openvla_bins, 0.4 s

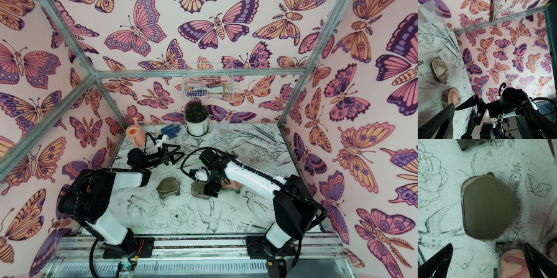R 6 225 727, -23 57 79, 20 -76 62, 95. L -136 58 707, 95 -30 10, -3 -42 -91, 95. Camera 798, -1 -64 -77

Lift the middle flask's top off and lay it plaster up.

127 128 129 128 128 128 255 128 128 128 128 128 128 255
